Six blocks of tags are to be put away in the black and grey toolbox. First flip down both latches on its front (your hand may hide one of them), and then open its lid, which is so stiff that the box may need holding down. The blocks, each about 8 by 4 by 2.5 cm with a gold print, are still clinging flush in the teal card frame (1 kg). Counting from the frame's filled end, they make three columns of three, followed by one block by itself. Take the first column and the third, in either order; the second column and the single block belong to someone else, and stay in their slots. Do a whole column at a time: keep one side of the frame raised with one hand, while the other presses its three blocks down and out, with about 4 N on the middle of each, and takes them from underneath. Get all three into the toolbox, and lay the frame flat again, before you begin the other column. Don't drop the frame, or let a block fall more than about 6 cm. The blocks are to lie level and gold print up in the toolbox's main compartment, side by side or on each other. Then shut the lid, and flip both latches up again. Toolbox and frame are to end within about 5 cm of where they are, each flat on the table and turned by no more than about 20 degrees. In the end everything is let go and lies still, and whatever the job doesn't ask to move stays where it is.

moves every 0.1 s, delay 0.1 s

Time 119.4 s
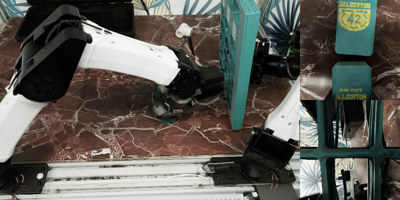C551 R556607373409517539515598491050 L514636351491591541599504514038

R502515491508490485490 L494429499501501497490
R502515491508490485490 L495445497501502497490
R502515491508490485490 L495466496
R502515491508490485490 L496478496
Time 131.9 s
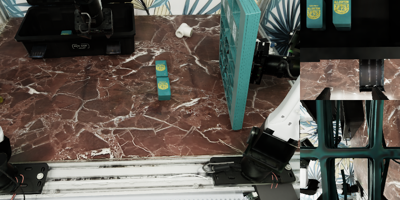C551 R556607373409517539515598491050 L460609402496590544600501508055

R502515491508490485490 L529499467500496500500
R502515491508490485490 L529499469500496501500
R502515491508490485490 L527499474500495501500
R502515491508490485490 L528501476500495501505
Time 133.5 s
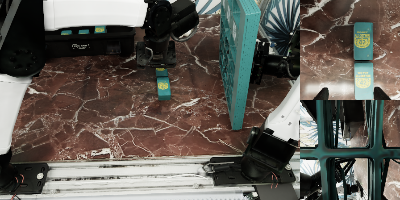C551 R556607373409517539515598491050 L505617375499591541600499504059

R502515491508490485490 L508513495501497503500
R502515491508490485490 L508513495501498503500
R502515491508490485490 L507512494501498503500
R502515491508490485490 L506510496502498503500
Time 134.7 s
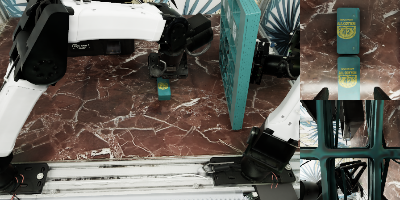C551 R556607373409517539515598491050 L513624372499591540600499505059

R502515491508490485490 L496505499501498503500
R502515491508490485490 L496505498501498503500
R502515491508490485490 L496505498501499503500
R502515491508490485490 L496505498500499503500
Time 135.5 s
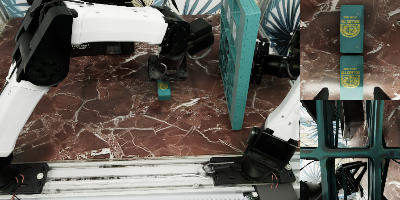C551 R556607373409517539515598491050 L512625372496591541600502506059

R502515491508490485490 L501497501
R502515491508490485490 L501497501
R502515491508490485490 L501497501
R502515491508490485490 L501497501
R502515491508490485490 L501497501
R502515491508490485490 L501497501
R502515491508490485490 L501497501
R502515491508490485490 L501497501
R502515491508490485490 L501498501
R502515491508490485490
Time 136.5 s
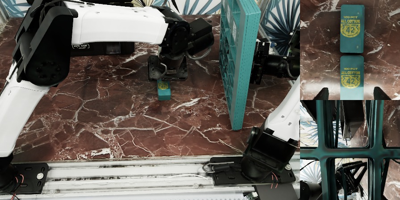C551 R556607373409517539515598491050 L512625372496591541600502506059

R502515491508490485490
R502515491508490485490
R502515491508490485490 L500512504500501500500
R502515491508490485490 L501525508
R502515491508490485490 L501533508500502500500
R502515491508490485490 L499539506
R502515491508490485490 L499539503499502502500
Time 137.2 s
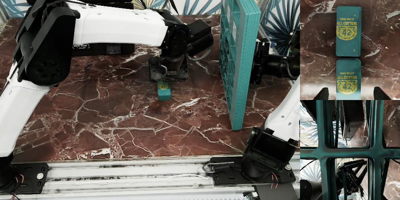C551 R556607373409517539515598491050 L513628373497591542600500506059

R502515491508490485490 L500535501
R502516491508490485490 L501525500
R502515491508490485490 L500518499
R502515491508490485490 L499514499
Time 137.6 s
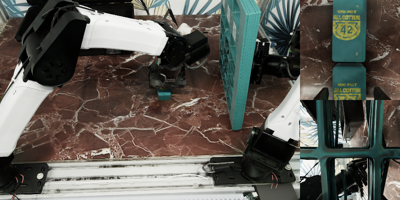C551 R556607373409517539515598491050 L513635374497591542600500506059

R502515491508490485490 L498513498
R502515491508490485490 L497513498499502502500
R502515491508490485490 L496513497499502503500
R502515491508490485490 L497512498499502503466
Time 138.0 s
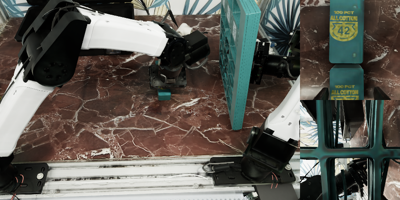C551 R556607373409517539515598491050 L513636374498591542600500505059

R502515491508490485490 L498508499499501502466
R502515491508490485490 L499504500499500501482
R502515491508490485490 L500504499499500500488
R502515491508490485490 L501504499499500500488
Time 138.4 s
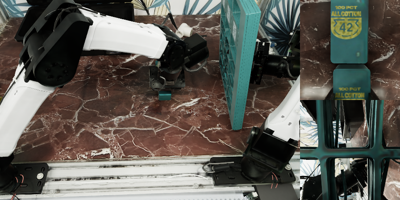C551 R556607373409517539515598491050 L512637374496591542600502505038

R502515491508490485490 L501504499499500500488
R502515491508490485490 L499482499
R502515491508490485490 L499460499
R502515491508490485490 L495439500
R502515491508490485490 L492422501
R502515491508490485490 L489436500
R502515491508490485490 L489450499
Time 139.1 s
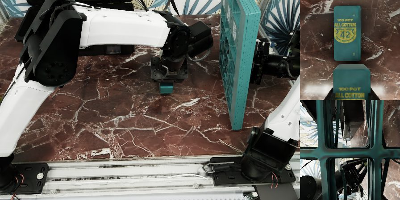C551 R556607373409517539515598491050 L513628374496591541600503504038

R502515491508490485490 L491463498
R502515491508490485490 L495469498501500497490
R502515491508490485490 L498470499502500496490
R502515491508490485490 L499469501503500495490
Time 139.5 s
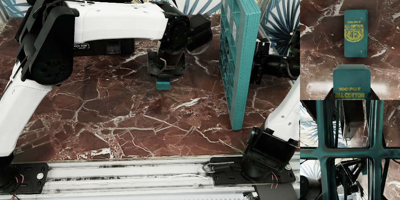C551 R556607373409517539515598491050 L510624374493592539600506504038

R502515491508490485490 L500470501503500495490
R502515491508490485490 L501477501502500496490
R502515491508490485490 L501488501
R502515491508490485490
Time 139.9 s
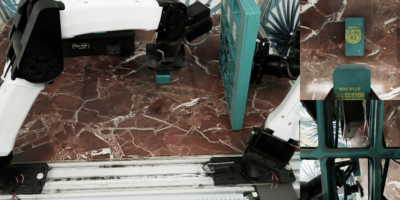C551 R556607373409517539515598491050 L510616374497591541600502504038

R502515491508490485490 L500505500
R502515491508490485490 L500505500
R502515491508490485490 L500505500
R502515491508490485490 L500505501
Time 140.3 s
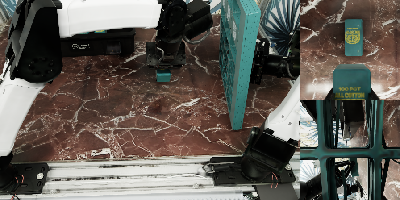C551 R556607373409517539515598491050 L510616374497591541600502504038

R502515491508490485490 L500505501
R502515491508490485490 L501505501
R502515491508490485490 L501505500
R502515491508490485490 L501505500
R502516491508490485490 L501504500
R502515491508490485490 L501504500
R502515491508490485490 L501504500
R502515491508490485490 L501503500
R502515491508490485490
R502515491508490485490
R502515491508490485490
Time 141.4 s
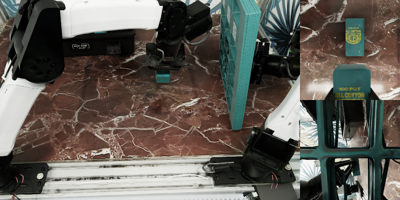C551 R556607373409517539515598491050 L510617374496591541600502504038

R502515491508490485490
R502515491508490485490
R502515491508490485490
R502515491508490485490 L488483505501501500490
R502515491508490485490 L476466510501503500490
R502515491508490485490 L464464516502503499490
R502515491508490485490 L456463520504502497490
R502515491508490485490 L458469519505502496490
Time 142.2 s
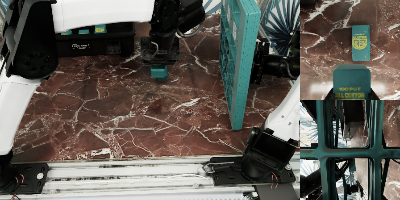C551 R556607373409517539515598491050 L504613378496591541600503503038

R502515491508490485490 L463477518505502496490
R502515491508490485490 L465485517504503497490
R502515491508490485490 L463490516503503498490
R502515491508490485490 L462488516503503498490
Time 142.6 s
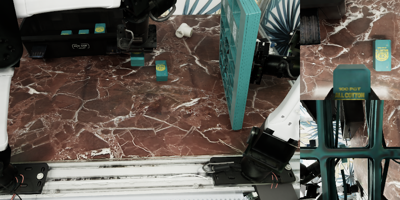C551 R556607373409517539515598491050 L490609383496590543600503503038

R502515491508490485490 L461486517504502497490
R502516491508490485490 L461485517505502497490
R502515491508490485490 L461485516505503497490
R502515491508490485490 L462486516505503497490
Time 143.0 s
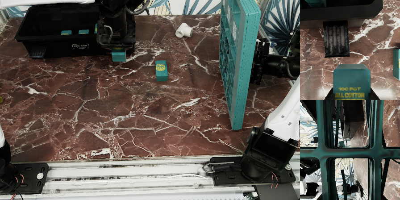C551 R556607373409517539515598491050 L476609389495590543600503504038

R502515491508490485490 L463487516505503497490
R502515491508490485490 L463488516504503497490
R502515491508490485490 L463488517504503497490
R502515491508490485490 L463488517505503498490
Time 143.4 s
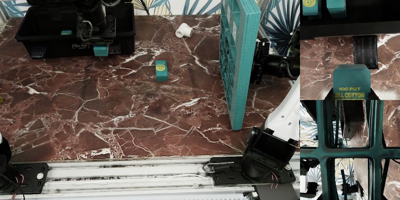C551 R556607373409517539515598491050 L462608394495590544600503504038

R502515491508490485490 L464489518505503498490
R502515491508490485490 L466489519505503498490
R502515491508490485490 L467489521505503498490
R502515491508490485490 L471490526505502498490
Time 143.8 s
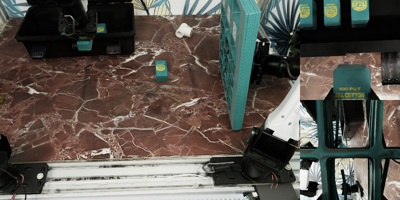C551 R556607373409517539515598491050 L448608400495589545600503505038

R502515491508490485490 L475491531505502498490
R502515491508490485490 L481492534504501498490
R502516491508490485490 L489495542504501498490
R502515491508490485490 L494499545503501498490
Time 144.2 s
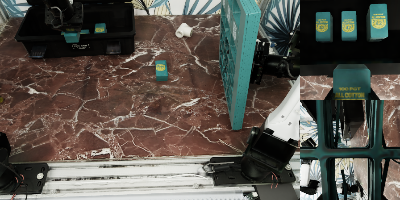C551 R556607373409517539515598491050 L438606409494588547600503507038

R502515491508490485490 L498501542
R502515491508490485490 L499504540
R502515491508490485490 L499507538500501499490
R502515491508490485490 L499509538
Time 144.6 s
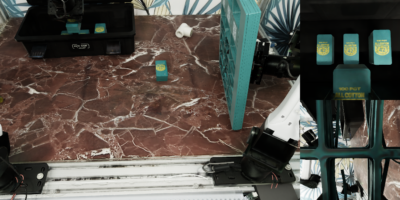C551 R556607373409517539515598491050 L436608424495587549600502507038

R502515491508490485490 L500519533497500499490
R502515491508490485490 L500528527495500498490
R502515491508490485490 L500532521494500498490
R502515491508490485490 L499525512495500499490
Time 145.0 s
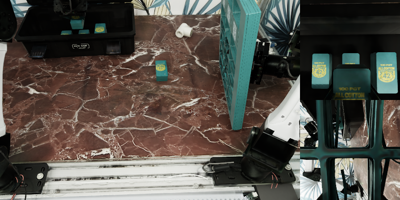C551 R556607373409517539515598491050 L435614436495588547600502508038

R502515491508490485490 L500521506496501499490
R502515491508490485490 L501516503
R502515491508490485490 L501514504499500498490
R502515491508490485490 L500515505
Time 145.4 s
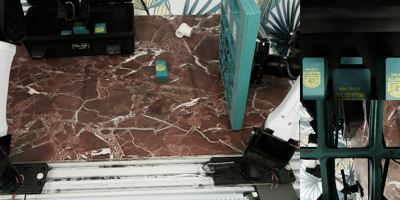C551 R556607373409517539515598491050 L435622438495590542600502508038

R502515491508490485490 L500515505499500498490
R502515491508490485490 L501513505
R502515491508490485490 L501510505
R502515491508490485490 L502508506
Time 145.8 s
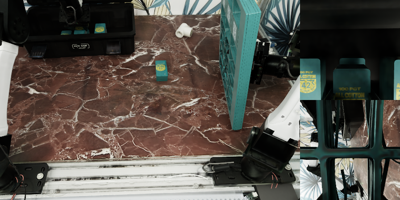C551 R556607373409517539515598491050 L434627438495592539600502508038

R502515491508490485490 L501508506
R502515491508490485490 L501510505501500499490
R502515491508490485490 L500510503
R502515491508490485490 L500509502
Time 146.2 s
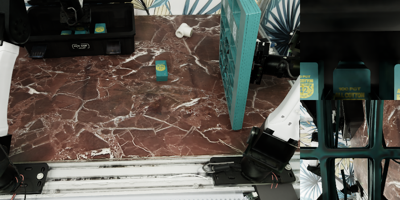C551 R556607373409517539515598491050 L435628439495591541600502508038

R502515491508490485490 L500506502
R502515491508490485490 L500503502
R502515491508490485490 L500502502
R502515491508490485490 L500502502
R502515491508490485490 L500502502
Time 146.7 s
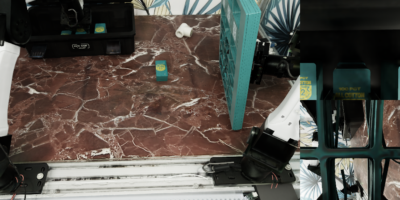C551 R556607373409517539515598491050 L435629439495591540600502508038

R502515491508490485490 L500503501
R502515491508490485490 L501503499
R502515491508490485490 L501503498
R502515491508490485490 L500503498
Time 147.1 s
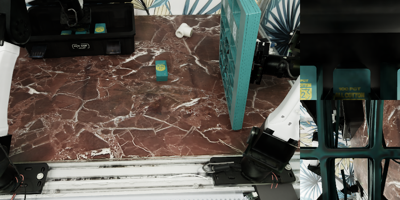C551 R556607373409517539515598491050 L435629440496591541600501508038

R502515491508490485490 L500502499
R502515491508490485490
R502515491508490485490
R502515491508490485490
R502515491508490485490
R502515491508490485490
R502515491508490485490 L500500499500500500518
R502515491508490485490 L500500499500500500518
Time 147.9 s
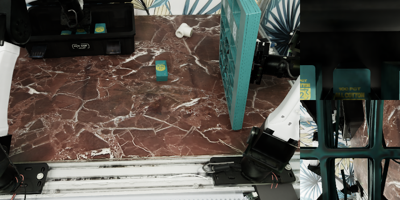C551 R556607373409517539515598491050 L435630440496591541600501508039

R502515491508490485490 L500500499500500500514
R502515491508490485490
R502515491508490485490
R502515491508490485490
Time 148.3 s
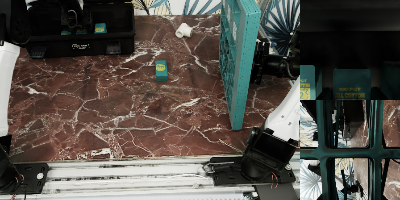C551 R556607373409517539515598491050 L435630439496591540600501508055

R502515491508490485490 L500475498502500500500
R502515491508490485490 L499451496504499501500
R502515491508490485490 L501431486509499500500
R502515491508490485490 L503411478515499499500
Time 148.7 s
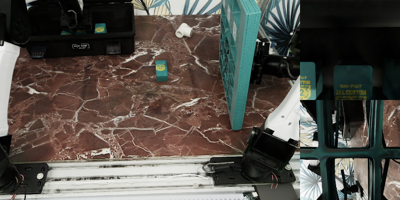C551 R556607373409517539515598491050 L434629438495592539600502508055

R502515491508490485490 L501420482515498499500
R502515491508490485490 L504438480513498499500
R502515491508490485490 L505465475508498499500
R502515491508490485490 L503487460501497500500
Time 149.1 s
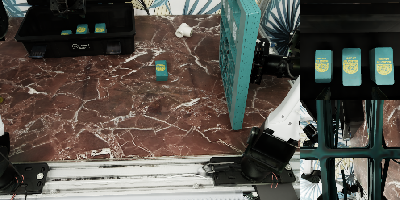C551 R556607373409517539515598491050 L435609431497587549600500507055

R502515491508490485490 L503487469501497500500
R502515491508490485490 L504478472504497499500
R502515491508490485490 L504475470506496499500
R502515491508490485490 L504479461504496499500
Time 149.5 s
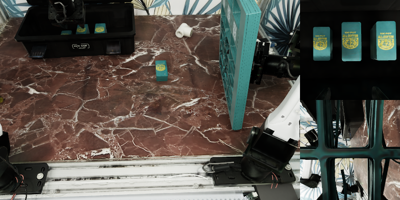C551 R556607373409517539515598491050 L436611419496590544600501507055

R502515491508490485490 L504479469504496499500
R502516491508490485490 L512482474504496499500
R502515491508490485490 L519487474503495500500
R502515491508490485490 L525492467501495500500
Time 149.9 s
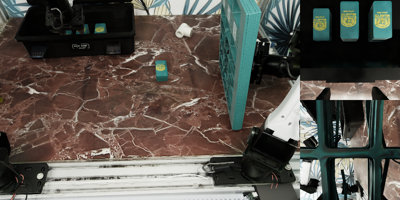C551 R556607373409517539515598491050 L439610408496590544600501508055

R502515491508490485490 L519490475501495500500
R502515491508490485490 L521489484502495500500
R502515491508490485490 L526489491502494501500
R502515491508490485490 L533492492501495501500
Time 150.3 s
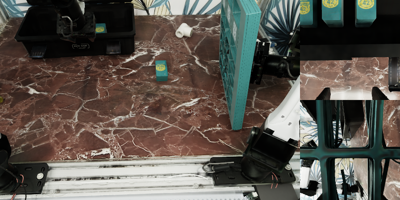C551 R556607373409517539515598491050 L447611401496591542600501508055

R502515491508490485490 L529493495501496501500
R502515491508490485490 L528499497500496501500
R502515491508490485490 L528501497499495502500
R502515491508490485490 L535501499499496502500
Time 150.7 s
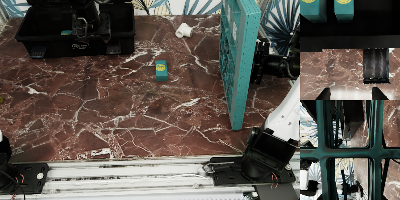C551 R556607373409517539515598491050 L459611399496591542600501508055

R502515491508490485490 L529499498500497502500
R502515491508490485490 L528499496500497502505
R502515491508490485490 L528499496499496503505
R502516491508490485490 L535500498499496503500
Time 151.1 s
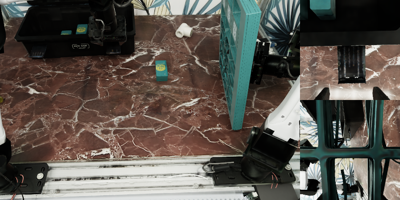C551 R556607373409517539515598491050 L470612399497591541600501507057

R502515491508490485490 L527500496499497503500
R502515491508490485490 L525502494499497503500
R502515491508490485490 L525501495499497503500
R502515491508490485490 L535499500501497502500
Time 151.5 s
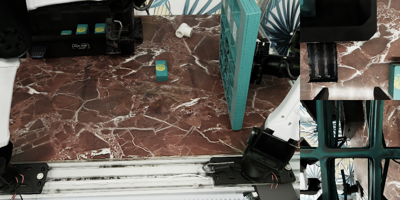C551 R556607373409517539515598491050 L482614399496592539600501506059

R502515491508490485490 L529501497501498502500
R502515491508490485490 L528505493500498503500
R502515491508490485490 L527508493500498503500
R502515491508490485490 L532508496501497502500
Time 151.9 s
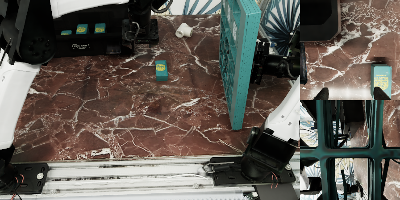C551 R556607373409517539515598491050 L495615399498592540600500505059

R502515491508490485490 L527509494501498502500
R502515491508490485490 L520511490500498503500
R502515491508490485490 L512511490501497503500
R502515491508490485490 L510509492501497503500
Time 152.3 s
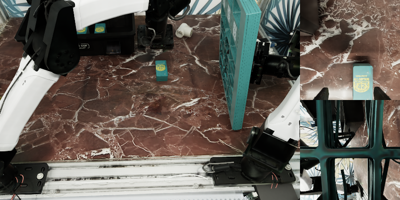C551 R556607373409517539515598491050 L505620398499592540600499504059

R502515491508490485490 L509508494502497503500
R502515491508490485490 L508507495502497502500
R502515491508490485490 L505505495502498503500
R502515491508490485490 L504503496502498502500
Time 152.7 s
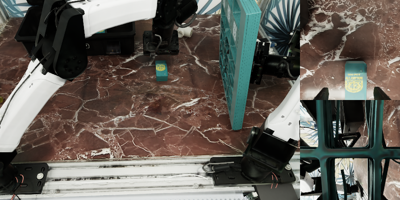C551 R556607373409517539515598491050 L509623396498592540600500504059

R502515491508490485490 L505503497502498502500
R502515491508490485490 L505504497502498502500
R502515491508490485490 L506504497502498502500
R502515491508490485490 L504503497502498502500
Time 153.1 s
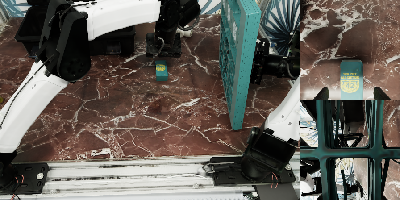C551 R556607373409517539515598491050 L511625395498592540600500504059

R502515491508490485490 L502500498502498502500
R502515491508490485490 L499498499502497502500
R502515491508490485490 L498497500502497502500
R502515491508490485490 L498498500502498502500
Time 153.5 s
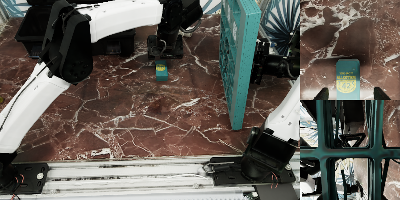C551 R556607373409517539515598491050 L512626395499592540600500504059

R502515491508490485490 L497499499501498503500
R502515491508490485490 L498500498501498503500
R502515491508490485490 L498500498
R502515491508490485490 L498500498
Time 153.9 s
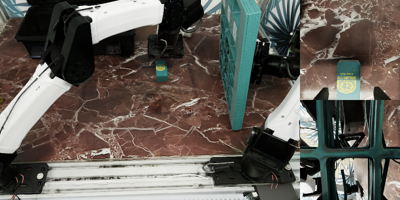C551 R556607373409517539515598491050 L512625395497591541600501506059

R502515491508490485490
R502515491508490485490
R502515491508490485490
R502515491508490485490
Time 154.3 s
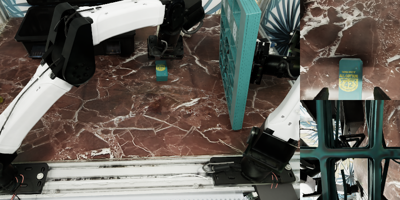C551 R556607373409517539515598491050 L511625394495591541600503506059

R502515491508490485490
R502516491508490485490
R502515491508490485490
R502515491508490485490
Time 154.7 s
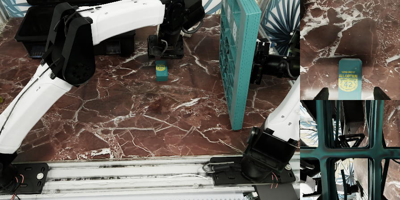C551 R556607373409517539515598491050 L512625395495591541600502506059

R502515491508490485490
R502516491508490485490 L499515501500502499500
R502515491508490485490 L499528502500504499500
R502515491508490485490 L498533501500504500500
R502515491508490485490 L504516504502504496500
R502515491508490485490 L510503508504503493500
